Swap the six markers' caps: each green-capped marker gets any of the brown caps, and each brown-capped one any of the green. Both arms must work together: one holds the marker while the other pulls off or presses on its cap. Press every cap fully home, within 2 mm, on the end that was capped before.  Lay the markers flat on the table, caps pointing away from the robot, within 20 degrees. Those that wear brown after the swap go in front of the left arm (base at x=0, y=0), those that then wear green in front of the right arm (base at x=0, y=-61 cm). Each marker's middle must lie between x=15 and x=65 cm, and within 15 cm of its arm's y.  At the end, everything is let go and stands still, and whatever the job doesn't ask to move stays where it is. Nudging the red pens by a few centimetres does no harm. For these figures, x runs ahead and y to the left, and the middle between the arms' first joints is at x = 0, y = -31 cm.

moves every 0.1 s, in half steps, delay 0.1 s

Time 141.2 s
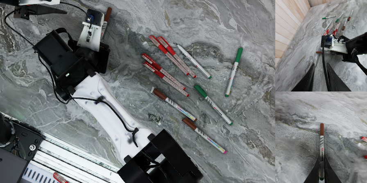C582 R476685313519573565596500471009 L461652322580560504484527405029

R513526506505506493491
R513520506505506493491
R513518506504506491491
R515520503502506491491
R516520501502506491491
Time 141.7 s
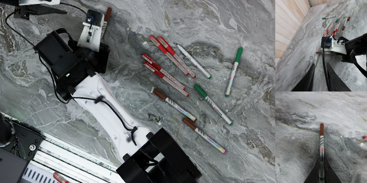C582 R476685313519573566596501471009 L461652322580560504484527405029

R515518501500506492491
R511510502501504496491
R506506501
R502504500
R500504498
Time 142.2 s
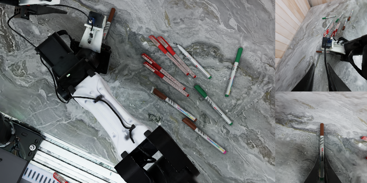C582 R477687313523571567595499468009 L461652322580560504484528405029

R502504498
R502504498
R500504498
R500504498
R500504498
R500504498
R500504498
R500504498
R500504498498500498516
R500504498498500498516
R500502500498500500514
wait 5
R494472503505498505500
R491442506510498508500
R490416510512498512500
R490388512517500515500
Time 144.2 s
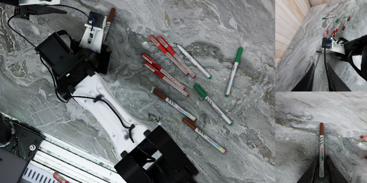C582 R477687313523572566595499469024 L461652322580560504484528405029

R490358514522500518500
R493360516523502516500
R496370513523502514500
R500392510520502510500
R514410497516494507500
